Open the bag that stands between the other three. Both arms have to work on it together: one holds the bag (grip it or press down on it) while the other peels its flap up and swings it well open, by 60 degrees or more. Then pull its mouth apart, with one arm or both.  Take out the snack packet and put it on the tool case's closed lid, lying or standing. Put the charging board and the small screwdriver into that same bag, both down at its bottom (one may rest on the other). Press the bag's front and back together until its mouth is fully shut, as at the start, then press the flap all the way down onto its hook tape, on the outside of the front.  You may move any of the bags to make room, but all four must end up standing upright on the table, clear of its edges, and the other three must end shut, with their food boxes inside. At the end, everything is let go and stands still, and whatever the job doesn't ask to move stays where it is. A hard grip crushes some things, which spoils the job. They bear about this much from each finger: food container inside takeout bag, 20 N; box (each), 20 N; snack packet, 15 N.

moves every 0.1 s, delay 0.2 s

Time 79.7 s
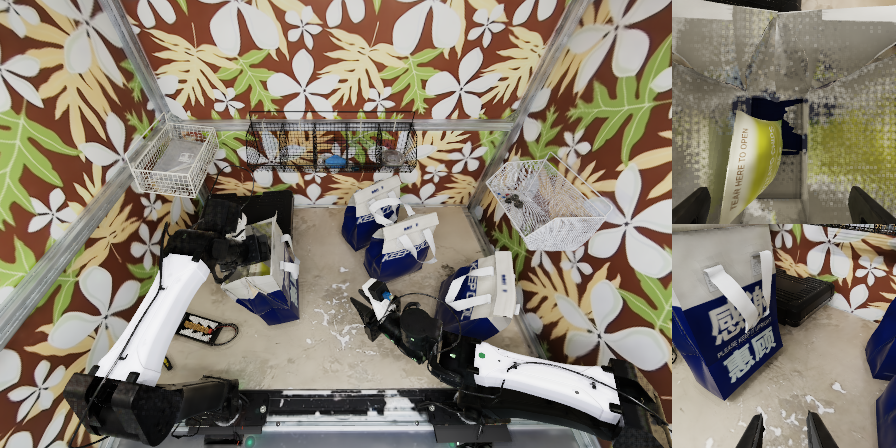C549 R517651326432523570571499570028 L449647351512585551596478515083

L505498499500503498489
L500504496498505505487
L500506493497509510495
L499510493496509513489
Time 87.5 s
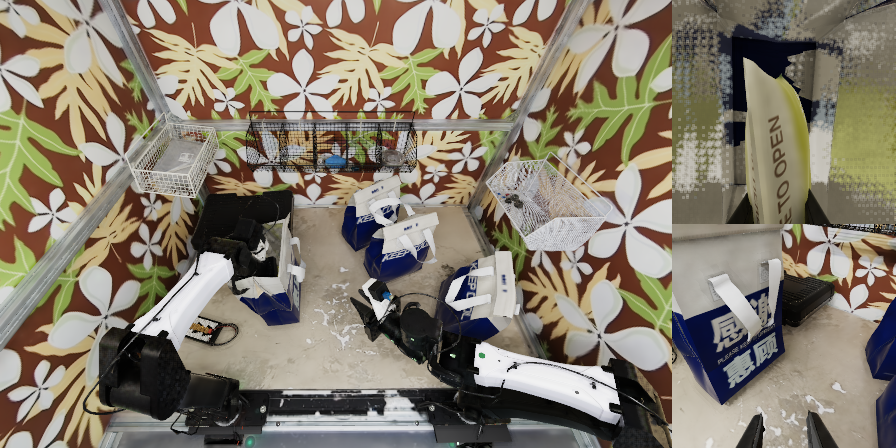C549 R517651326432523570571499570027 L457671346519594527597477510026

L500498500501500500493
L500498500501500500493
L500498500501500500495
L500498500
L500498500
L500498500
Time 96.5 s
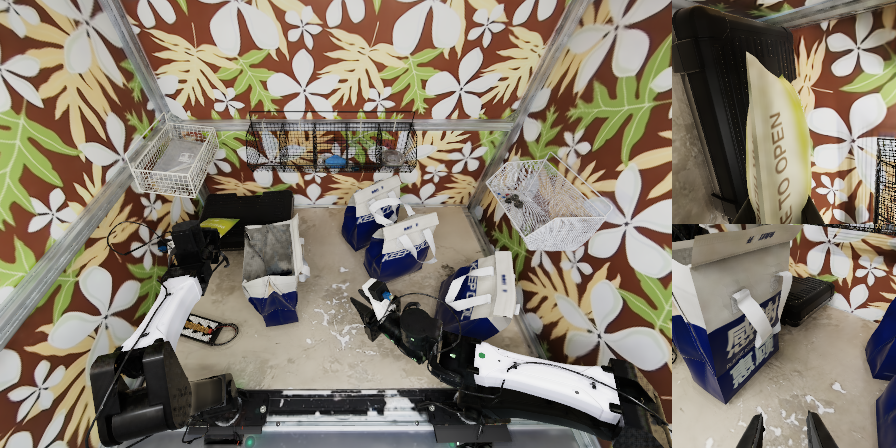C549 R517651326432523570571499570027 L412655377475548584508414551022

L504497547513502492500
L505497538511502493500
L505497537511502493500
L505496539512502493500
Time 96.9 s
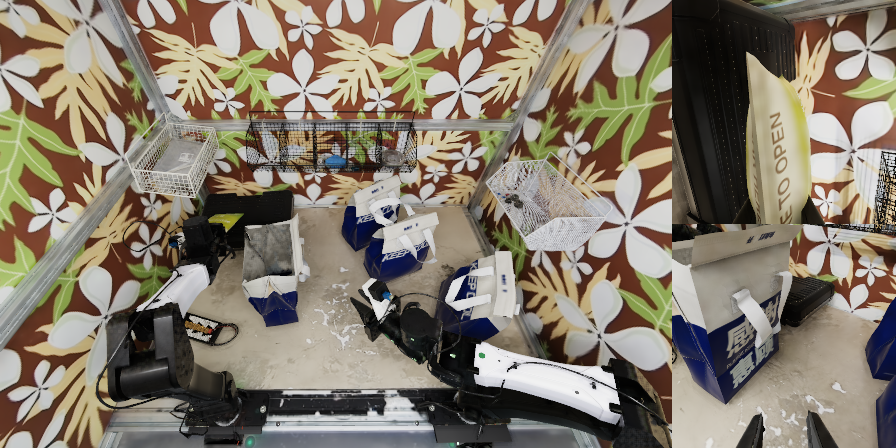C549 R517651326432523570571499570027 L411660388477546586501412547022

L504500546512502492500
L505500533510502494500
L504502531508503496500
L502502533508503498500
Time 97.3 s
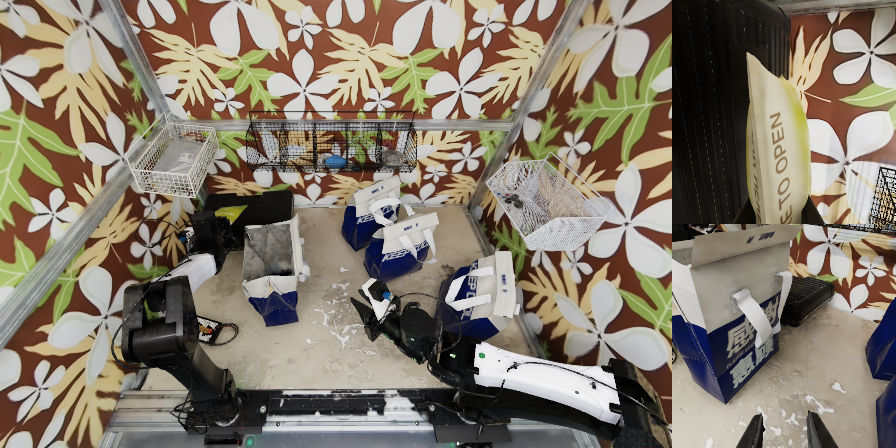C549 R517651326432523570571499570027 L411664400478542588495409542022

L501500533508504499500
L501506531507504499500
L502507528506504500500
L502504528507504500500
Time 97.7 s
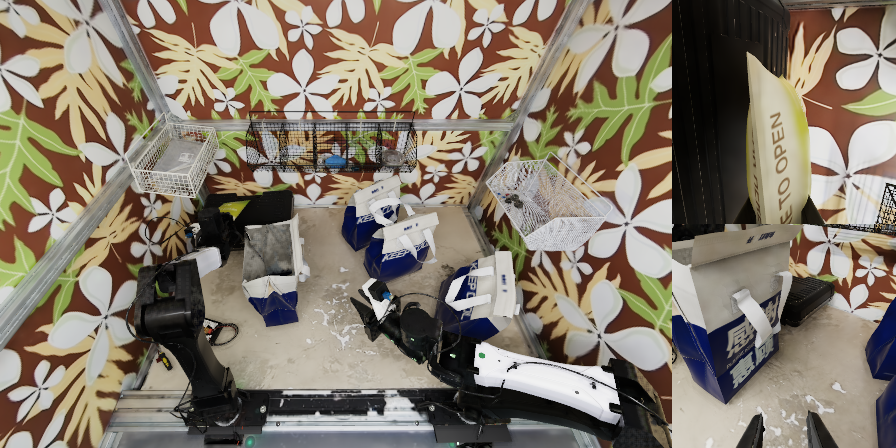C549 R517651326432523570571499570027 L410669409478539589492408539022

L503505524506504500500
L503505518506504500500
L504503515506504500500
L504500512506504500500
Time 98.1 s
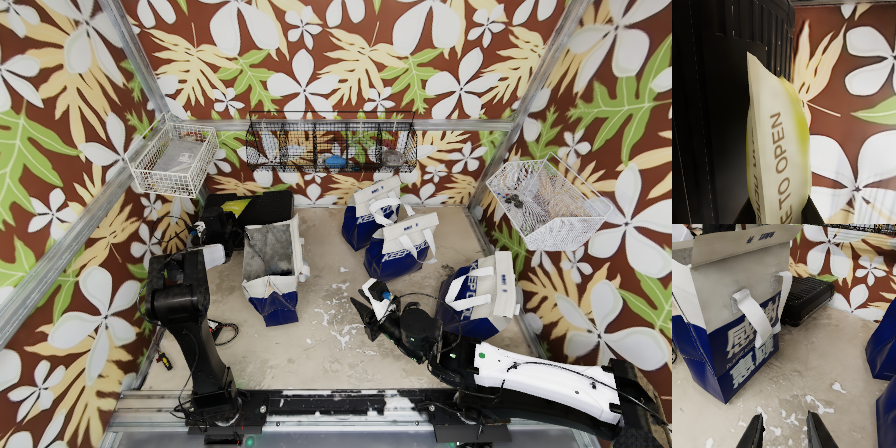C549 R517651326432523570571499570027 L409674415478537590492407537022

L505499509506504500500
L505501506505504500500
L505503505505504500500
L505505503504504500500
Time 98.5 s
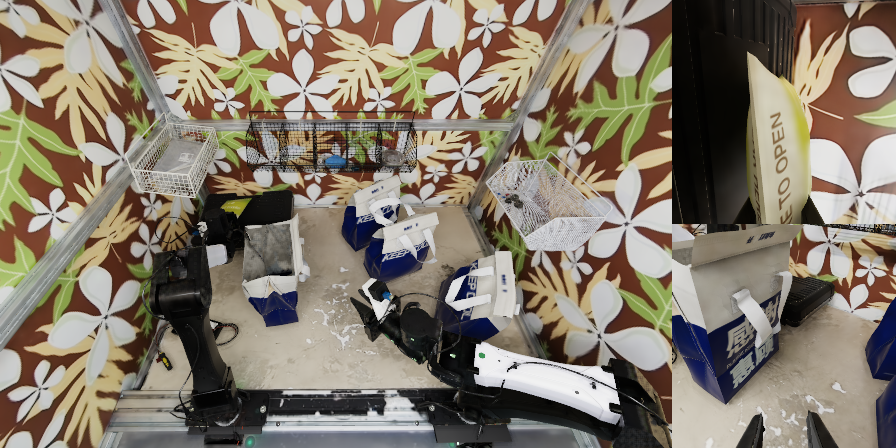C549 R517651326432523570571499570027 L409676418478535591493406534022

L506507502503504500500
L506509501503504500500
L506509500502504500500
L506509499501504500500
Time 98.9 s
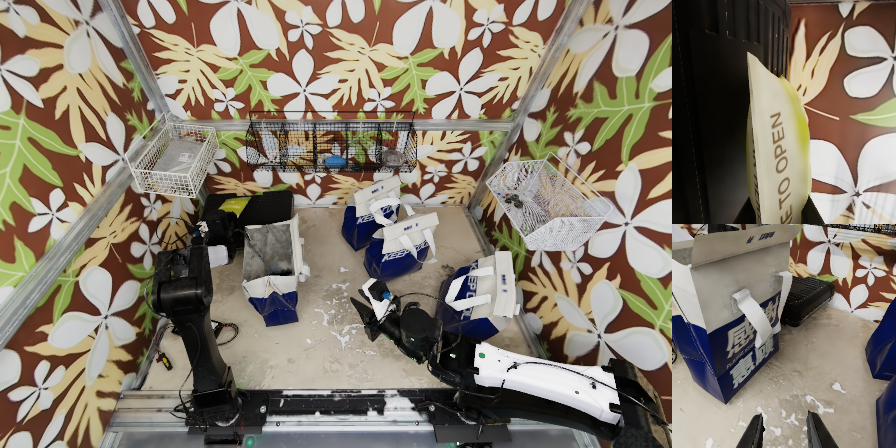C549 R517651326432523570571499570027 L408676419478532592493405531022

L506507499500504500531
L506506499500504500531
L506507499500504500517
L506508499500504500500
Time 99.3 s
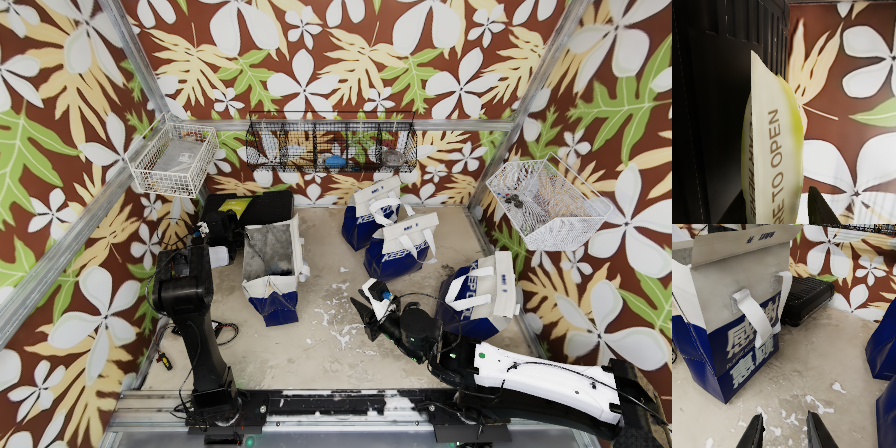C549 R517651326432523570571499570027 L408676419478530593493405529043

L506508498499504500500
L505508499499503500500
L503505499
L502503500
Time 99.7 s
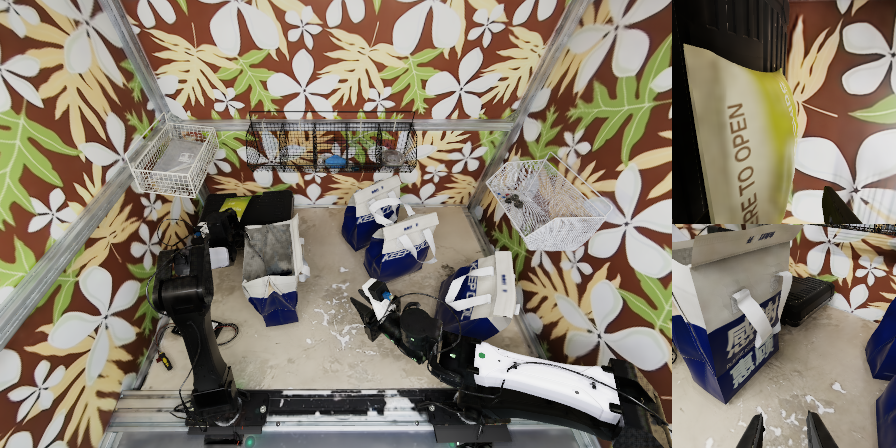C549 R517651326432523570571499570027 L409677419479529593493404529052

hold
hold
hold
L501499495
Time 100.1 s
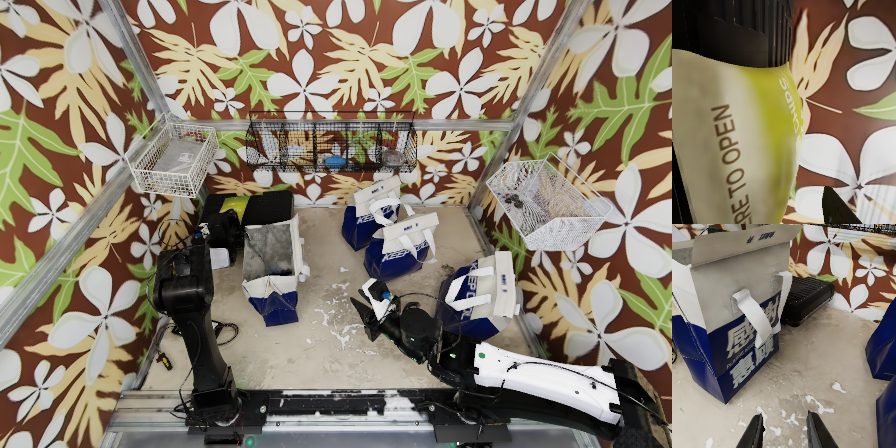C549 R517651326432523570571499570027 L410678419481530593494405529052

L501497490
L503492478
L505479469
L505476459500500500500
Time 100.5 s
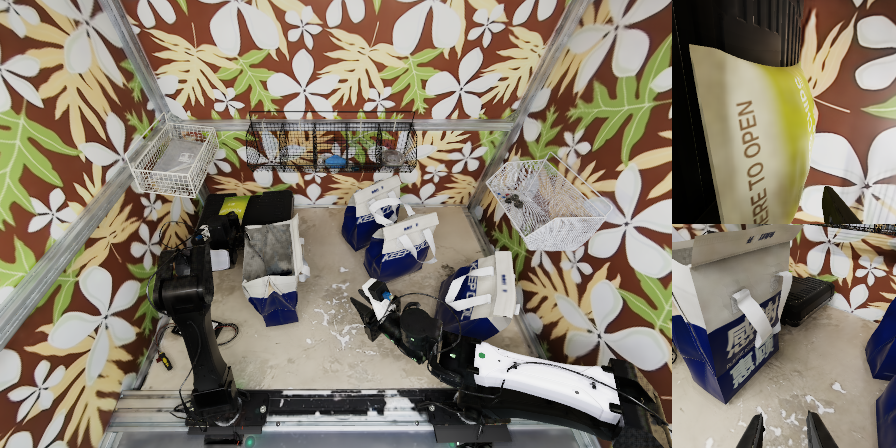C549 R517651326432523570571499570027 L410680417481531593494405530052

L503472457500500501500
L501472468
L497477468497500504500
L492485464492501505500
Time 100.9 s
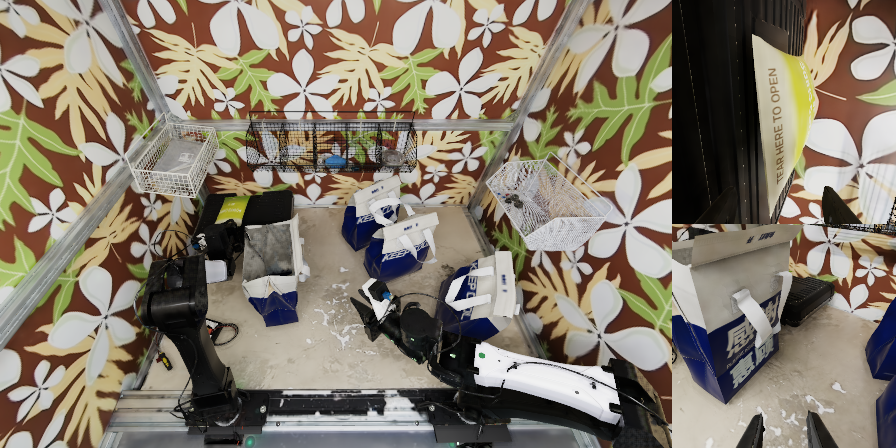C549 R517651326432523570571499570027 L413677405481532593494405532052

L488491455488501507500
L488492465490500506500
L490495464489501506500
L491499461487501506500
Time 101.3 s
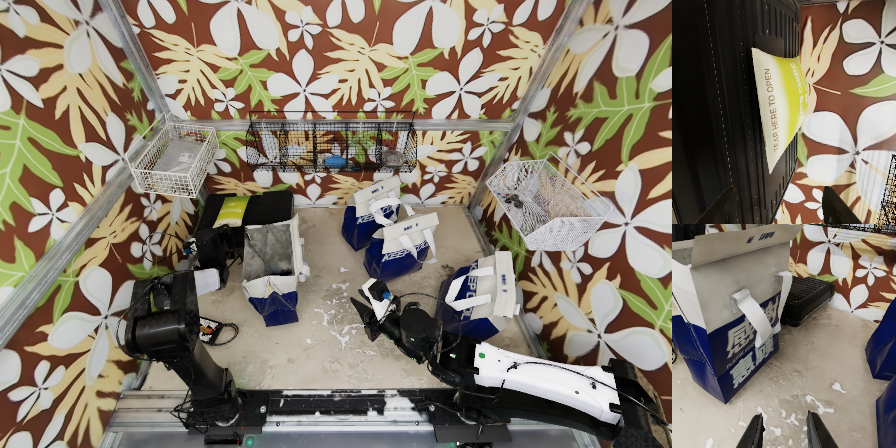C549 R517651326432523570571499570027 L412672394481536591499407537052

L488501452485501507500
L489498461488501506500
L491498461488501506500
L491503458486502506500
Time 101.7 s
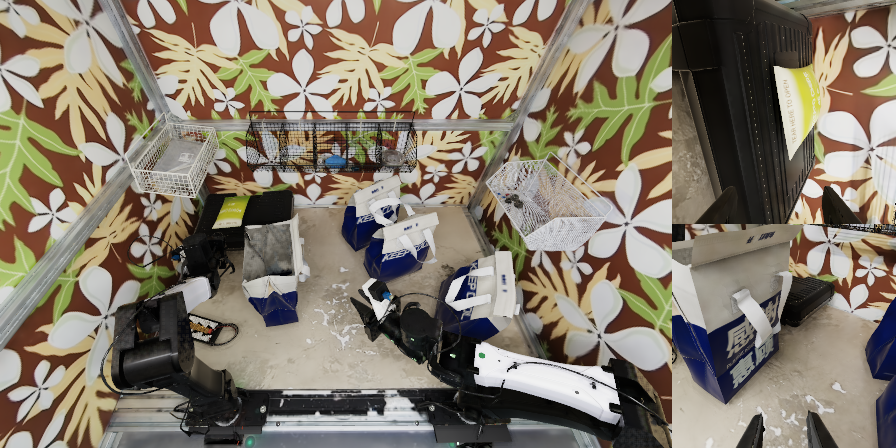C549 R517651326432523570571499570027 L409670383479543588506411545052

L490504450484501506500
L491502459487501505500
L493502458487502506500
L493505455485502506500
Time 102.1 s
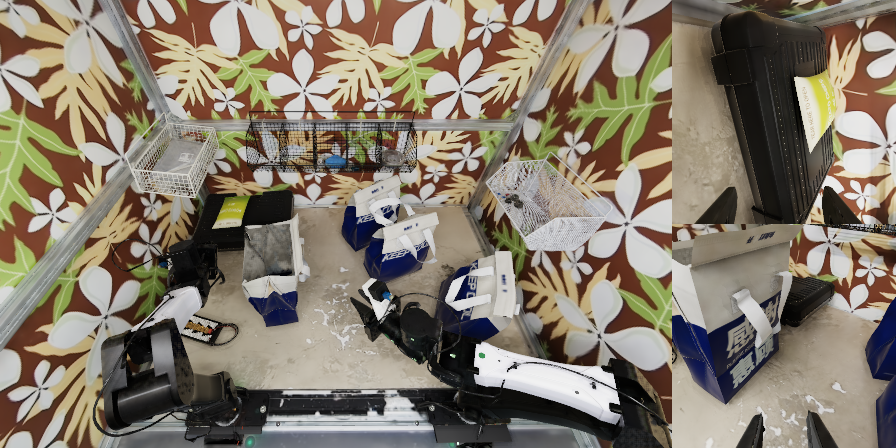C549 R517651326432523570571499570027 L405669372477550583512416554052

L491506448483502506500
L494503457486501505500
L496506456485502505500
L497508453484502505500
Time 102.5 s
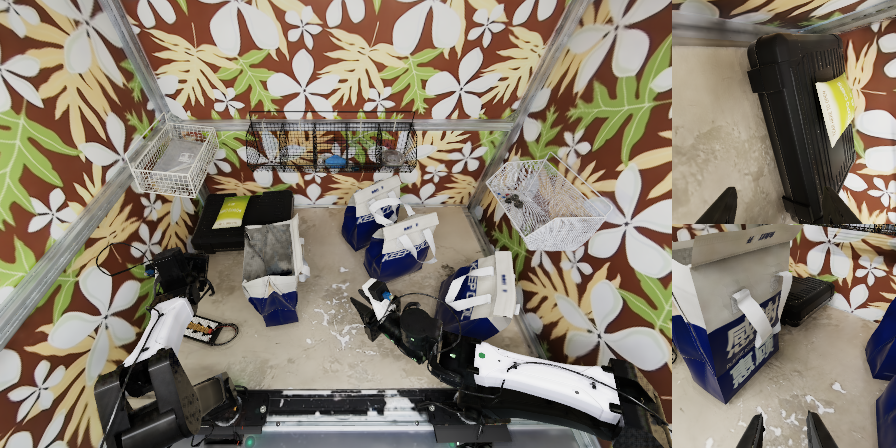C549 R517651326432523570571499570027 L402668360474557578518423562052

L495507448483502506500
L498509446481502508500
L503513445478503509500
L505515456481503507500
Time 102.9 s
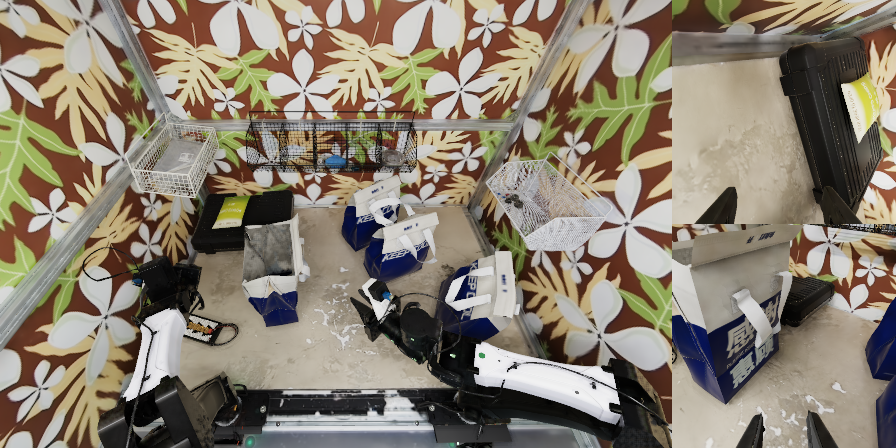C549 R517651326432523570571499570027 L399668348471563572524433570052

L507519457478501508512
L509523457476500510512
L514527458473500513515
L518529460472500515509
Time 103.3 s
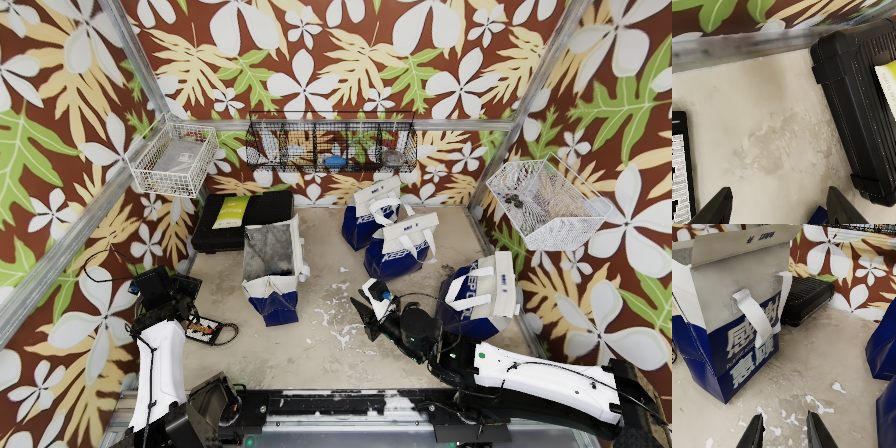C549 R517651326432523570571499570027 L401670338468571562533446578060

L516528463473498515514
L510525464476496515510
L503519467480493513505
L496512472486491510500
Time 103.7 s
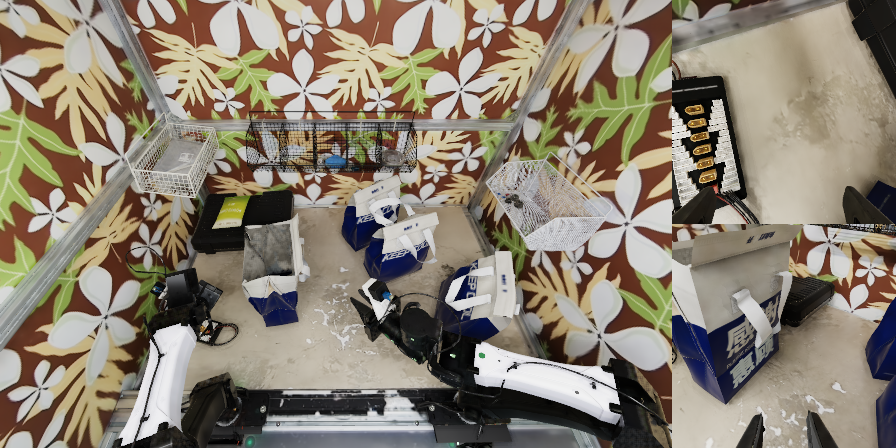C549 R517651326432523570571499570027 L410678331464580548546471584078

L495509475488491509509
L496508477490492509509
L498508478490494508505
L497507479490494507500
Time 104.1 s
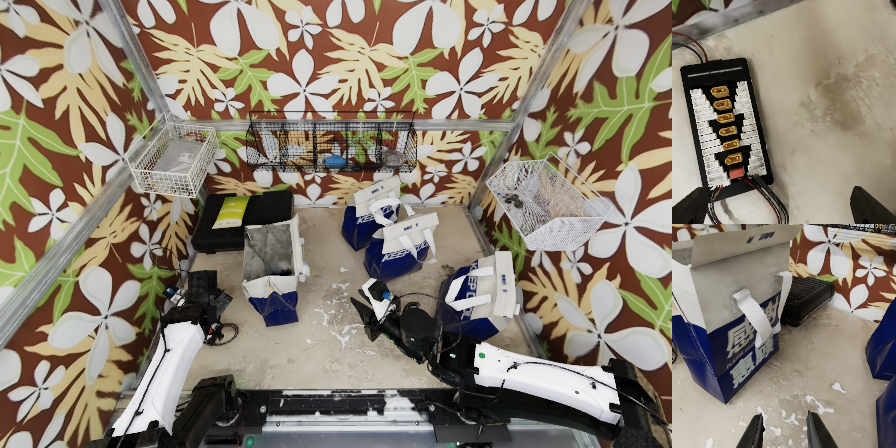C549 R517651326432523570571499570027 L413682327457582537547485587087

L496505480491493507500
L497505481492494507500
L497504481492494507500
L495502481493494507500
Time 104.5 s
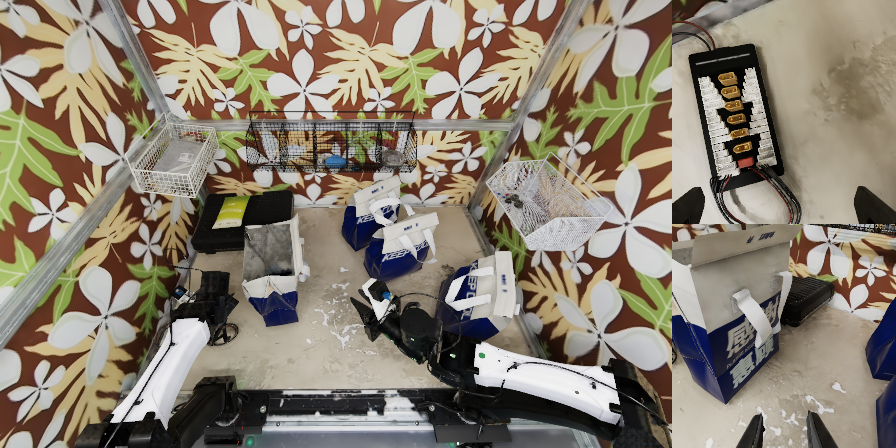C549 R517651326432523570571499570027 L415685325454583532548494587089

L493501482494494506500
L492499484496494505500
L491498485497494505500
L492498486497495504500
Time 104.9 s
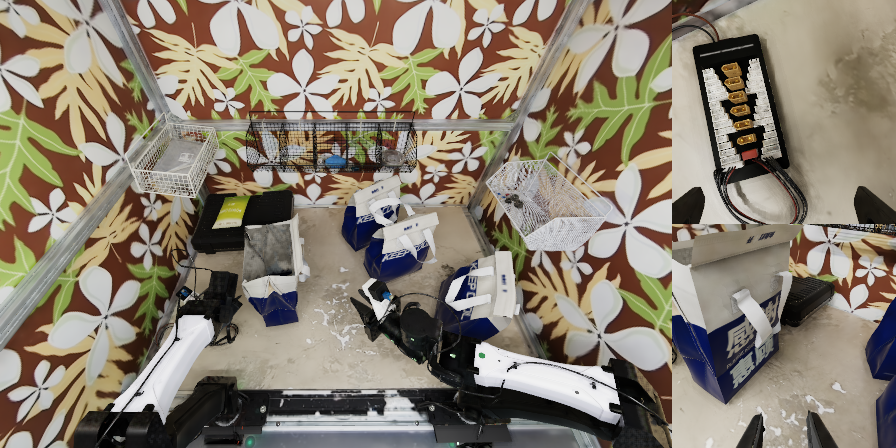C549 R517651326432523570571499570027 L416687324451583528548498588089

L492498486496495504500
L492498486496496504500
L493498488497496504500
L495498492498497503500
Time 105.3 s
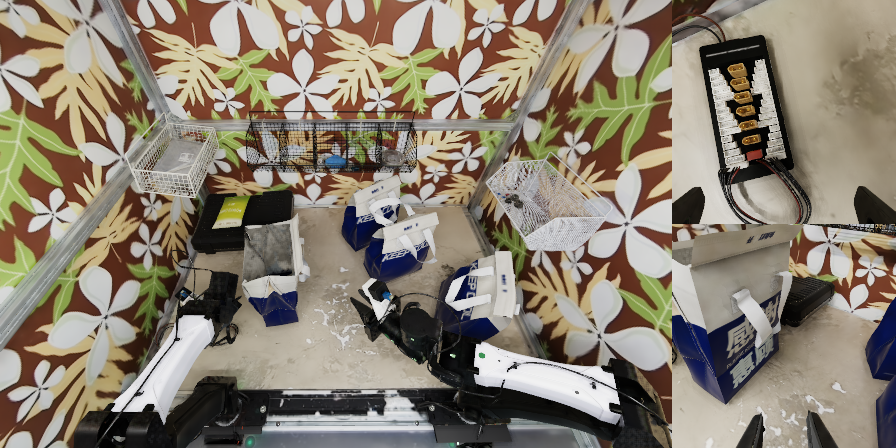C549 R517651326432523570571499570027 L415687323450582527547500588089

L497498495
L499499498
hold
hold
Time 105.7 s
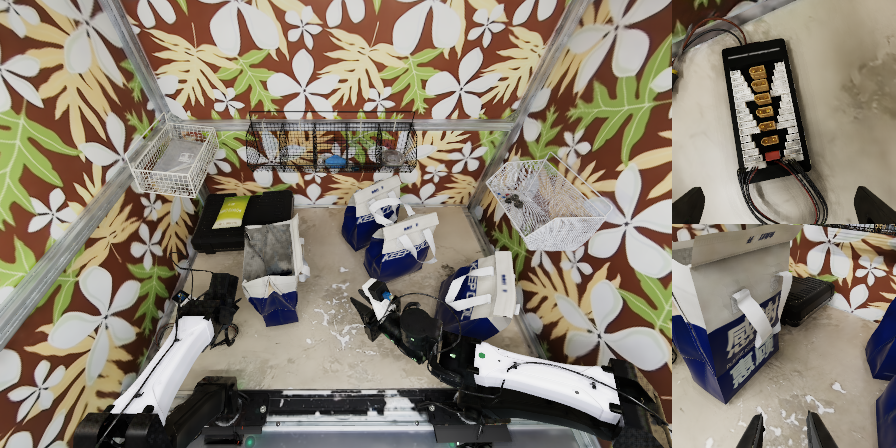C549 R517651326432523570571499570027 L414686320447581523544503590089

L501499502
L501499502
L501499502
L501499502
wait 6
L500503501
L498507501501499499500
L495517501501497499500
L493528499500495499500
L492535498499494499505
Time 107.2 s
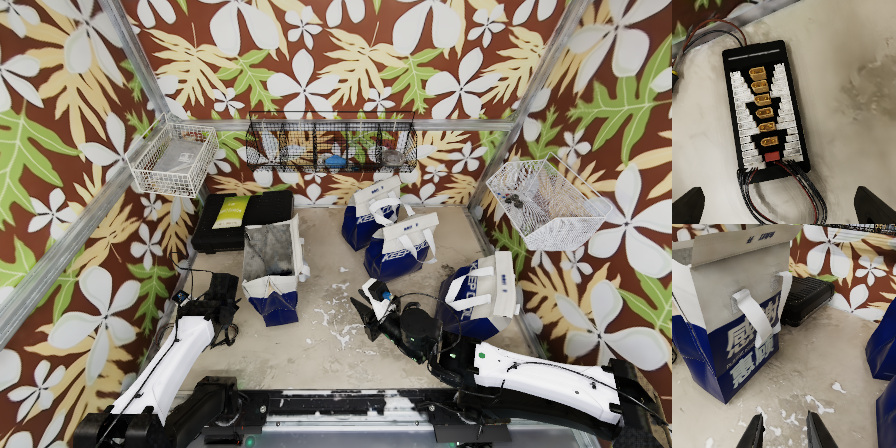C549 R517651326432523570571499570027 L414686321446581524544502590089

L493532500500495499505
L494525503502495500500
L495520504503496500500
L496517502502497500500
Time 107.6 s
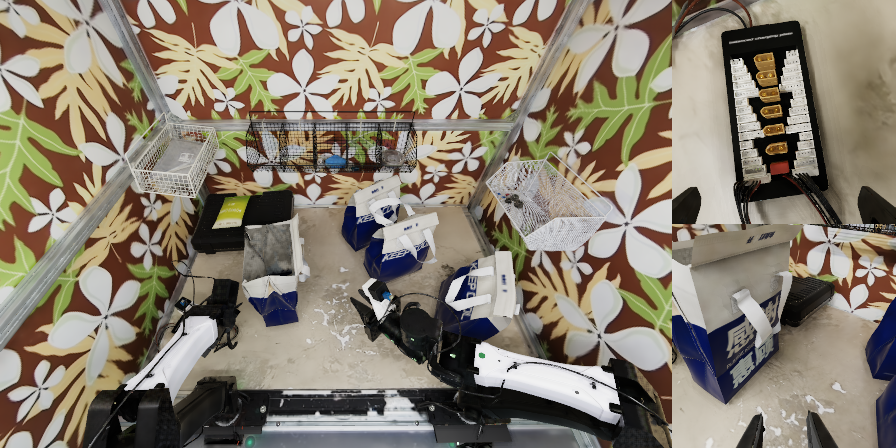C549 R517651326432523570571499570027 L412695320446582519540505592094

L496515500
L496513499
L496514498
L496514497
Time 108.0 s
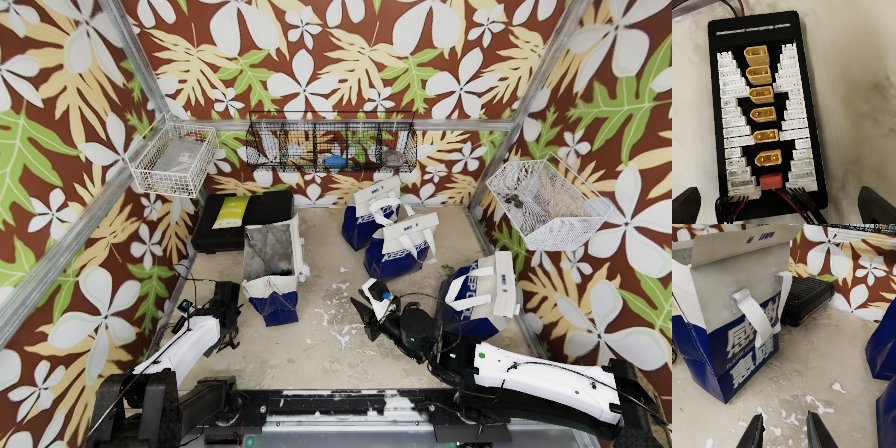C549 R517651326432523570571499570027 L411700321446581520538503592094

L497512496
L497510497
L498510496
L498509495
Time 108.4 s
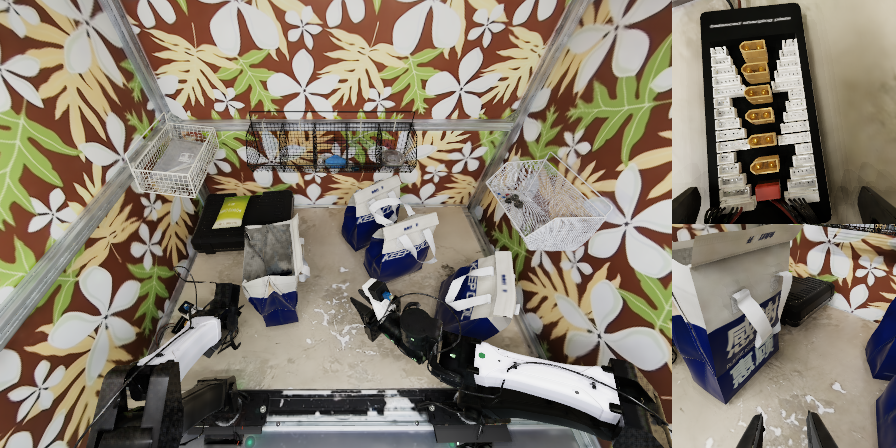C549 R517651326432523570571499570027 L411702322445581521537502593094

L498508494
L498507494498500500494
L498507494498500500494
L498507494497500500488
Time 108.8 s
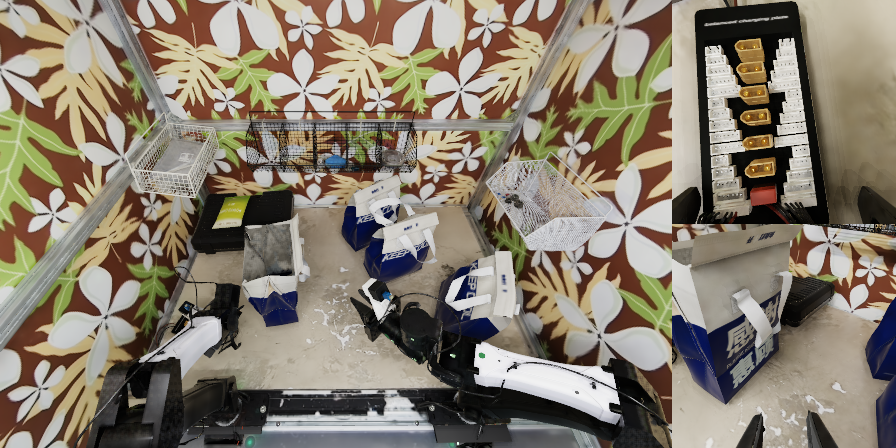C549 R517651326432523570571499570027 L411703322445581521537501593093

L498505495497500500488
L499503497498500500488
L500501498499500500488
L500501499500501500488
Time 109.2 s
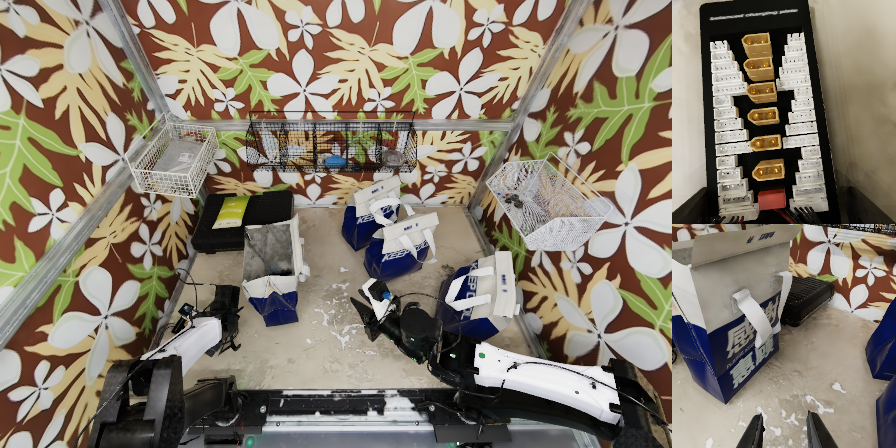C549 R517651326432523570571499570027 L410704321445581520537502593077

L500500500500500500488
L500500499500500500494
L500500499500500500494
L500500499500500500494
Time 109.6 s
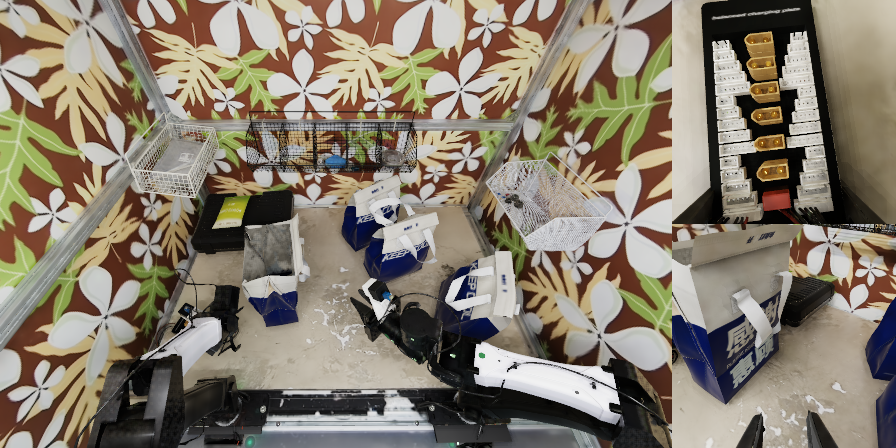C549 R517651326432523570571499570027 L410704321445581520537503593071

L500500499500500500504
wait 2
L501495499
L502489499
L503473500
L504458503
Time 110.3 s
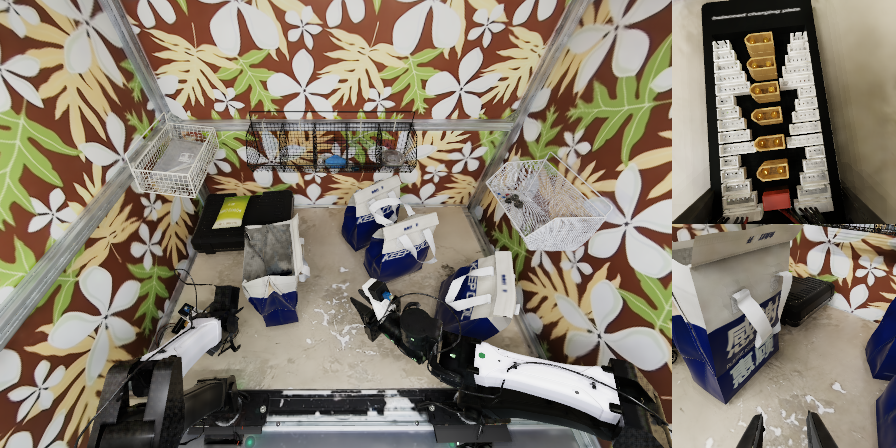C549 R517651326432523570571499570027 L410704320445581519537503593071

L504444509502505500500
L505440510502510500500
L504442507499518501500
L504444506498524501500
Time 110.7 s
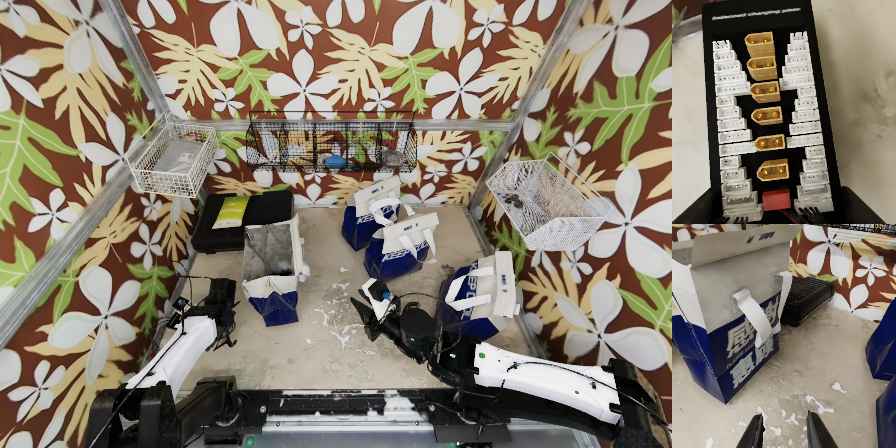C549 R517651326432523570571499570027 L411692322445581522539501592071

L504444509497528502500
L504443511498529502500
L505441514499531502500
L506441515500532502500
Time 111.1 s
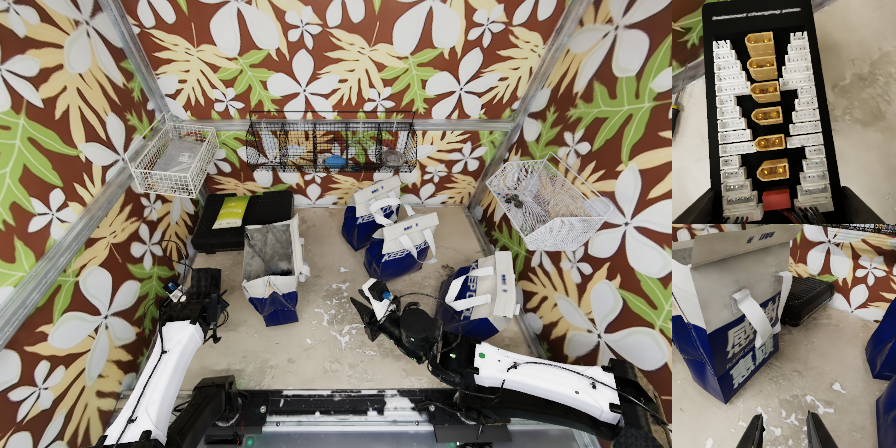C549 R517651326432523570571499570027 L411675324450580533556500583071

L508440516501533501500
L511439517502534501500
L520441517502534501500
L528444517503533501500
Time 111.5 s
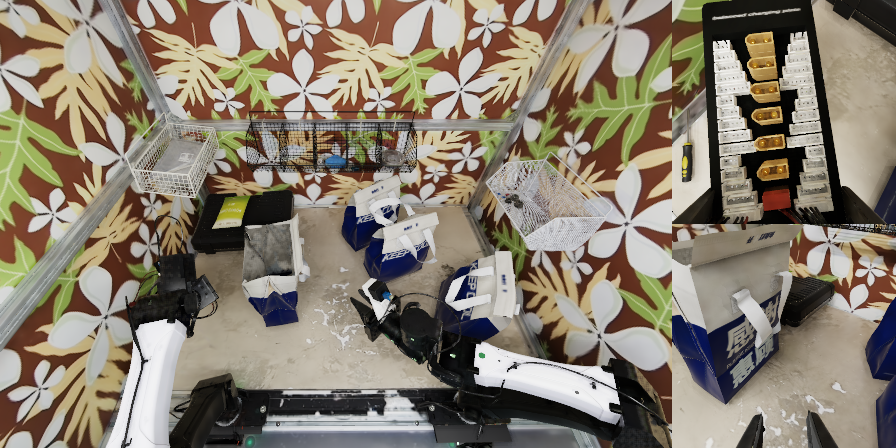C549 R517651326432523570571499570027 L410658326459580545575502566071

L540448515503527501500
L548450512504521501500
L558452510505516500500
L557454506505509500500
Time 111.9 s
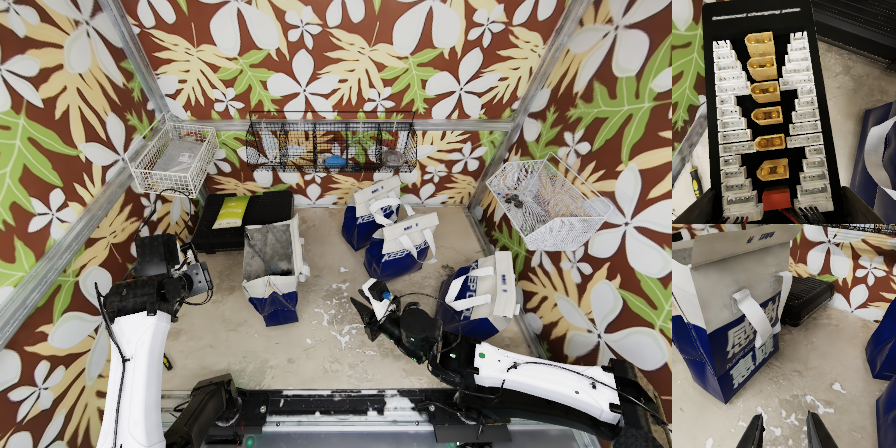C549 R517651326432523570571499570027 L417642330472579555591503541071

L549461504505503499500
L539467504505498499500
L532473504505495499500
L531479506502494499500
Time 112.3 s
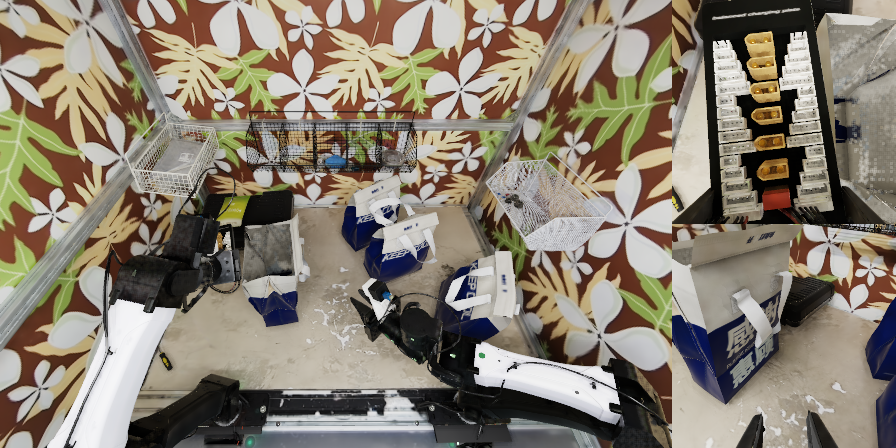C549 R517651326432523570571499570027 L438630333485578561598504520071

L532485509500495498500
L529490510499495497500
L518492507500495497500
L515492505501495497500
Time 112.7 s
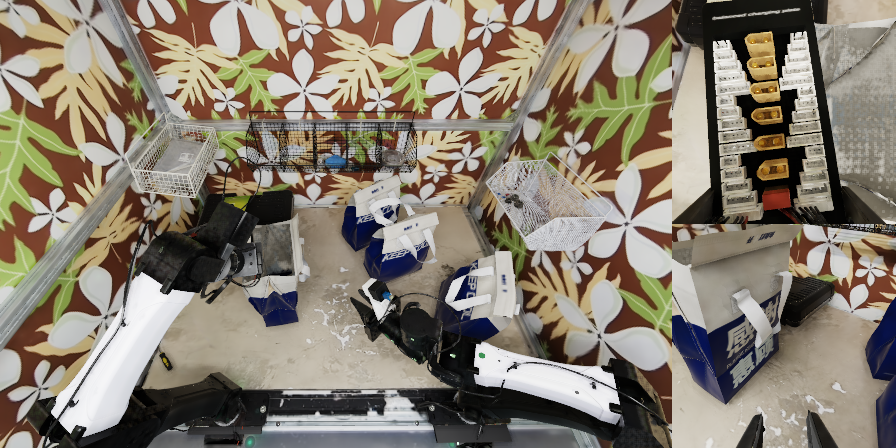C549 R517651326432523570571499570027 L450627335485580558598505518071

L514492505501496497500
L517493507501497497500
L516495508501498497500
L513494507502498497500
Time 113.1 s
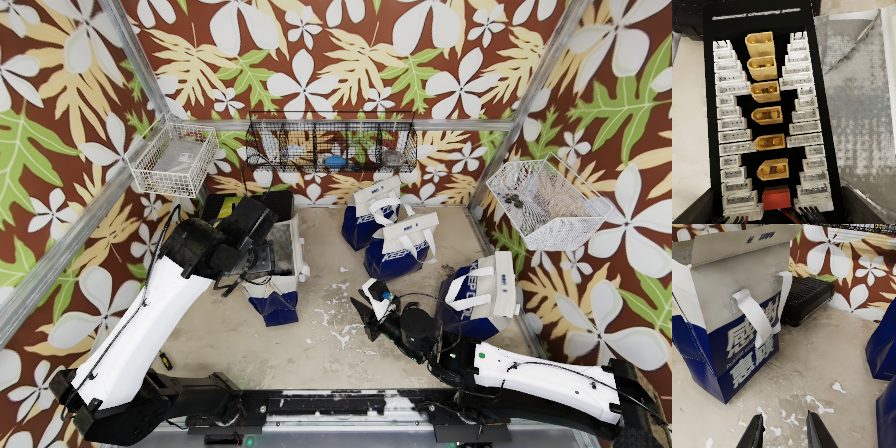C549 R517651326432523570571499570027 L456628336485583554598505519071

L512492505502498496500
L512492505503498496500
L513493505502499496500
L513494505501499497500
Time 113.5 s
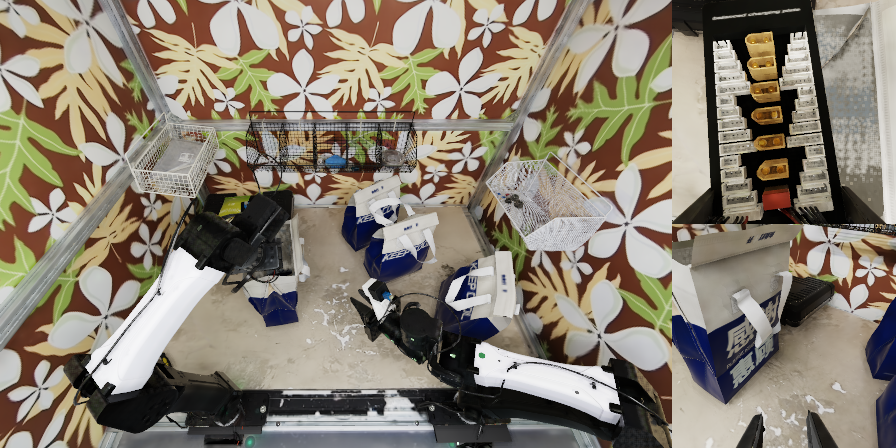C549 R517651326432523570571499570027 L459628337485584552598506520071

L511493506502499497500
L509493504502499496500
L507493503503499496500
L506492502503499496500
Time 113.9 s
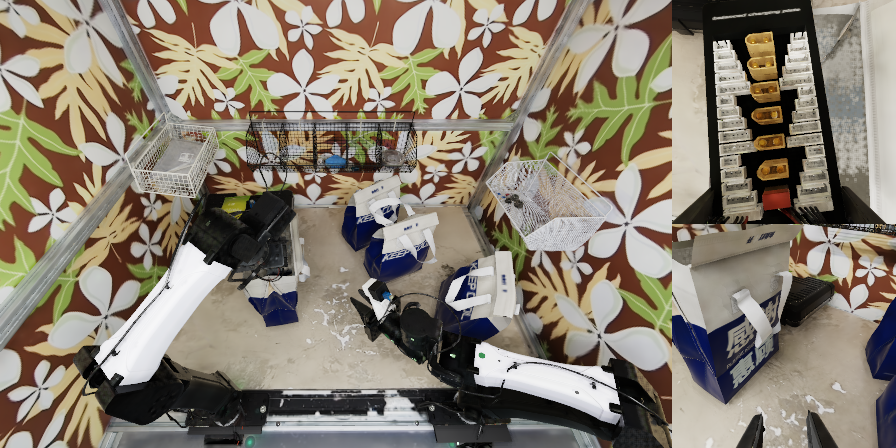C549 R517651326432523570571499570027 L461629338484585551598506519071

L506492502503499496500
L506492502503499496500
L506492502503499496500
L505494502503499497500
L504496502
L503499502
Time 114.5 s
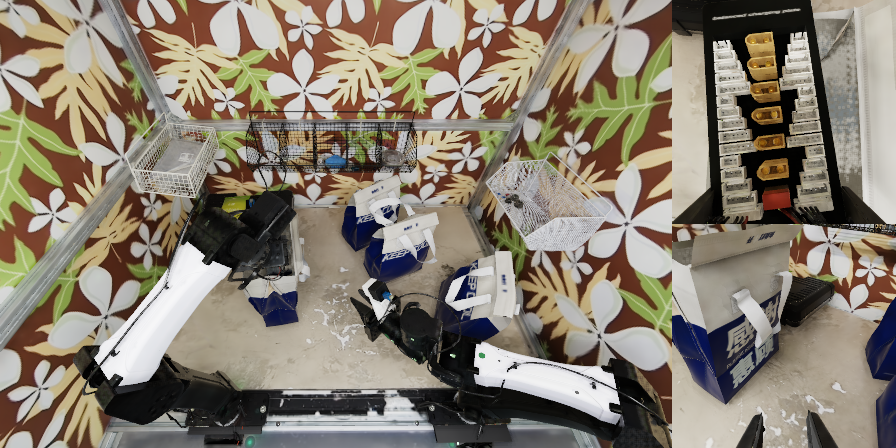C549 R517651326432523570571499570027 L462628338486584552598504520071

L502499503
L501499502
L501499502
L500499502
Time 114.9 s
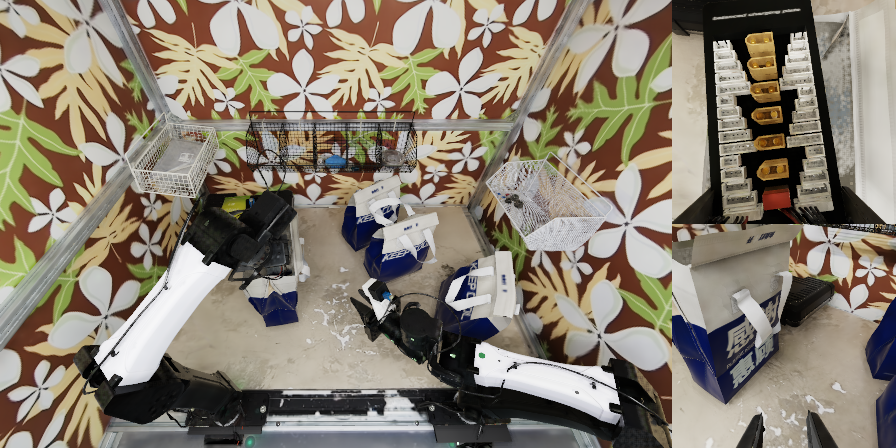C549 R517651326432523570571499570027 L463627338486584553598503521071

hold
L500504502498501500500
L500508502495502499500
L500520504488503498500
L500530505482505497500
L501540505477506496500
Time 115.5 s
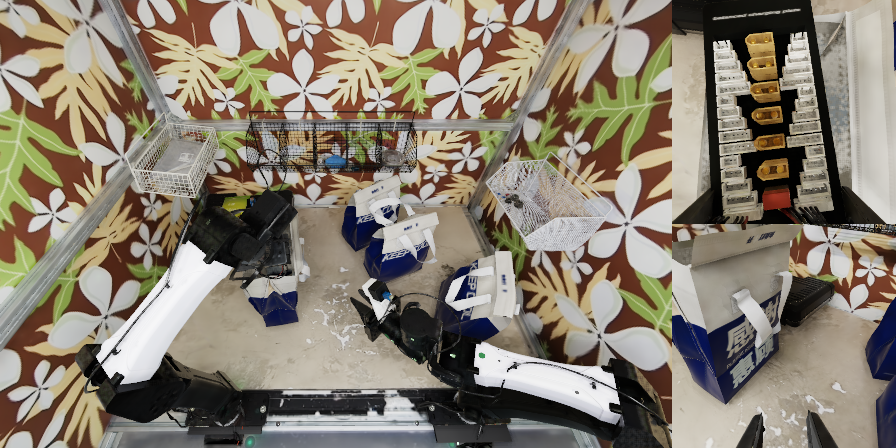C549 R517651326432523570571499570027 L463628339487585552598502521071

L503547503475507495500
L504551500475507494500
L504552499475507494500
L505550498478506493500
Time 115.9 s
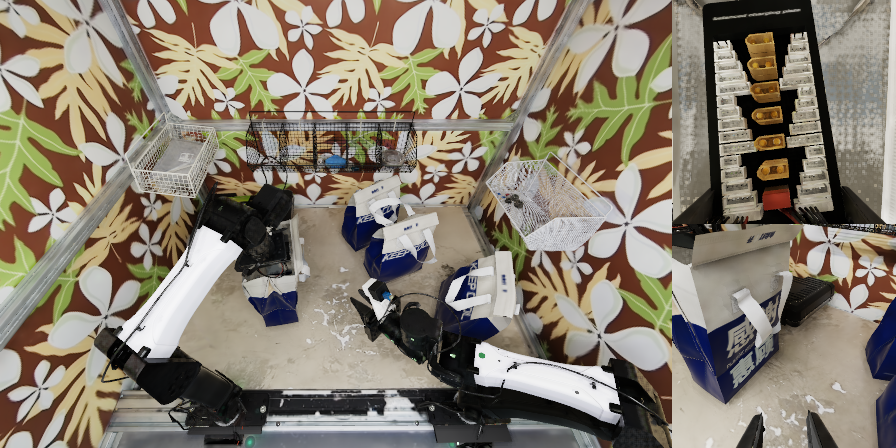C549 R517651326432523570571499570027 L462638342490594534598503520071

L505548498481505493500
L505547495484504493500
L505544494486504493500
L505542494488503494500
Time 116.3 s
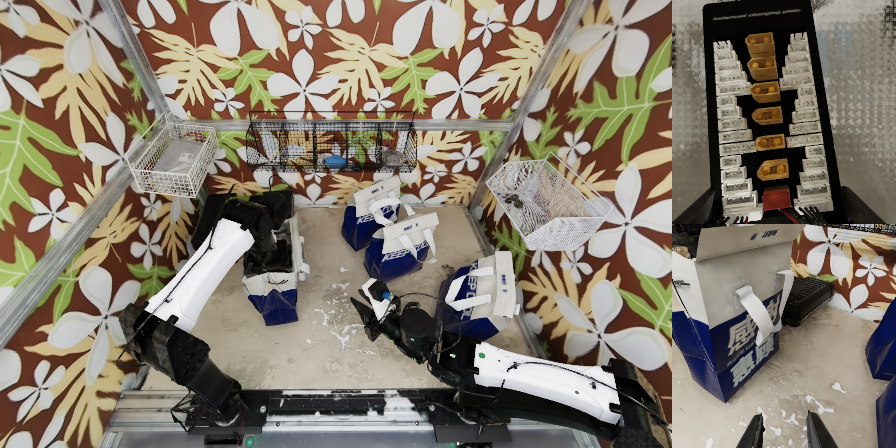C549 R517651326432523570571499570027 L462653343496599514598502517071

L504538494489503494500
L504529493491503495500
L503524492492502496500
L502521492492502496500
